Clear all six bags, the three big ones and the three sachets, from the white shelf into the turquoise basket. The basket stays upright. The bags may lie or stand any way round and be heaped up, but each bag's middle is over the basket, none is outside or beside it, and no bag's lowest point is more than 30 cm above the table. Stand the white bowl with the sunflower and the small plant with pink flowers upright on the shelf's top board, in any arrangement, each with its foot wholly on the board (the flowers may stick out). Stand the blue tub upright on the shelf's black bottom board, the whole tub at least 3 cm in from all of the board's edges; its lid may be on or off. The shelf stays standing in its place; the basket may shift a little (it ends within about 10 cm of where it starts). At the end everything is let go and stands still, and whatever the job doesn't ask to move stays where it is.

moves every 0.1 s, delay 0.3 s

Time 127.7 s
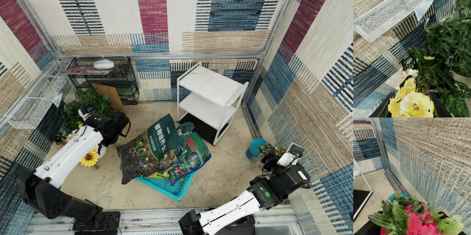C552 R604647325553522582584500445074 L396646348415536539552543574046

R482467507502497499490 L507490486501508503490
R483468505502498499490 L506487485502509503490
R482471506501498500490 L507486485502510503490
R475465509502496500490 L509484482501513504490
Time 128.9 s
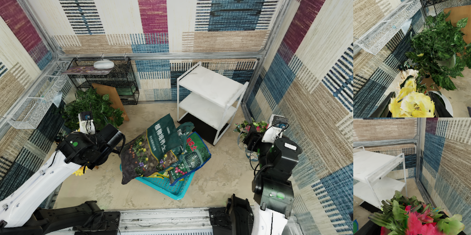C552 R570616337520518596598502479074 L404627334439534572578543546046

R479445512505504500490 L515447504507527507490
R483450511505504500490 L516450504508525505490
R486455510505503500490 L518454503509523502490
R487460509504502500490 L518459503508521501490
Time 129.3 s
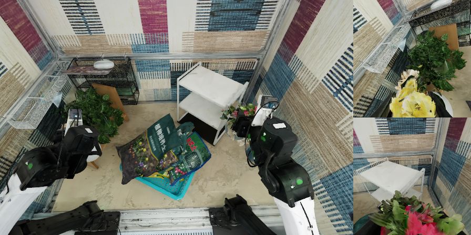C552 R557600343512516598599501488074 L406616333457530585583550525045

R493472505504502500490 L514469504508515499490
R493474511504500500490 L516471502508515497490
R491477521503499500490 L519471500508516496490
R488467525505496501490 L521468498508518494490
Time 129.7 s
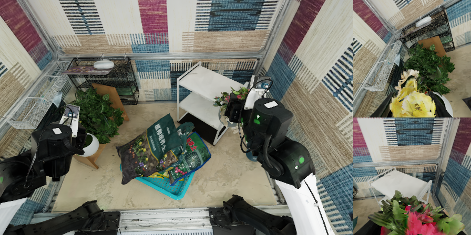C552 R551590348511514598599501489074 L410608333472528592583555509045

R490470532505495501490 L525468497508520493490
R493476536505495500490 L529472496507521494490
R496480537505495500490 L530477496506521494490
R498482539506495500490 L531478495506521494490
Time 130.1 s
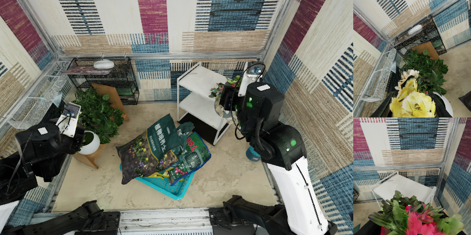C552 R548585356510514599599501490074 L413604332483527595584555499045

R501482539507495501490 L531477495506521494490
R502482536508495501490 L530476496506520494490
R503482537509495501490 L532475496506521493490
R504481538510496501490 L534474496506522493490
